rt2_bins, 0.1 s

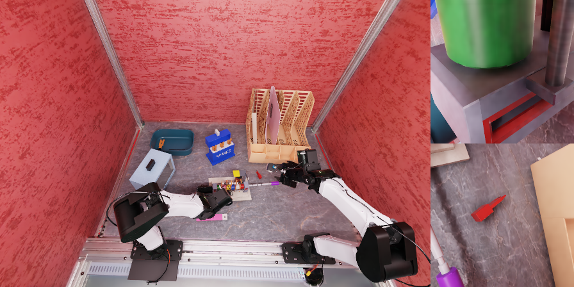R 302 -210 135, 52 35 -78, 85 -26 45, 32. L 251 137 57, 77 19 -61, -62 -2 -79, 18. Camera -135 86 872, 63 0 -77, 2 -100 2

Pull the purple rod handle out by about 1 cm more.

0 125 120 126 123 127 132 148 128 128 128 128 128 128 211
